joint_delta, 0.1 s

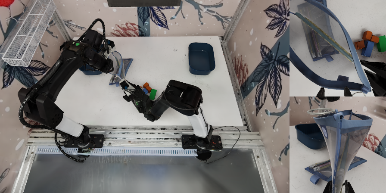R joints 65 117 44 70 32 -17, 292 92 126, 85 53 -7, 52 -79 31, 15. L joints -20 84 83 -63 9 5, 318 165 222, 34 -27 -90, -47 -88 8, 23. Camera -198 -36 882, 47 3 -88, 1 -100 -2

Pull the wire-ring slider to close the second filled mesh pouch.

R504519500532510407485 L524436453480588785503
